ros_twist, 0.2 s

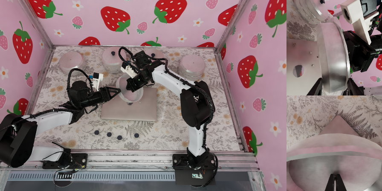R 343 16 125, 8 57 -81, 69 -62 -38, 5. L 295 70 162, 47 -85 -25, -26 -40 88, 41. Camera -144 -49 891, 50 -1 -87, 0 -100 2

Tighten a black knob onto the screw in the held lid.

right_twist: {linear: {x: 0.002, y: -0.003, z: 0.003}, angular: {x: -0.01, y: -0.02, z: 0.01}}
right_gripper: {position: 0.019}
left_twist: {linear: {x: 0.000, y: 0.000, z: 0.000}, angular: {x: 0.00, y: 0.00, z: 0.00}}
left_gripper: {position: 0.030}
